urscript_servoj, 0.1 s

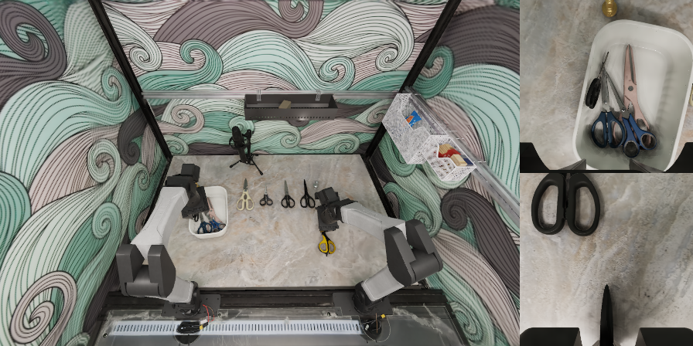R joints 19 91 51 -32 6 18, 272 -216 13, 32 -1 -95, -1 -100 0, 11. L joints -2 85 74 -61 -7 -20, 286 301 135, 31 11 -94, 32 -95 -1, 48. Camera -124 62 878, 65 -1 -76, -1 -100 0
servoj([0.3292, 1.5888, 0.8915, -0.5631, 0.1108, 0.3169]) # right
rq_move(216) # right
servoj([-0.0321, 1.4908, 1.2893, -1.0600, -0.1272, -0.3448]) # left
rq_move(89) # left

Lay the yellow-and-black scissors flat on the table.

servoj([0.3300, 1.5879, 0.8873, -0.5633, 0.1197, 0.3139]) # right
rq_move(146) # right
servoj([-0.0052, 1.4485, 1.1859, -0.9709, -0.0926, -0.3447]) # left
rq_move(155) # left
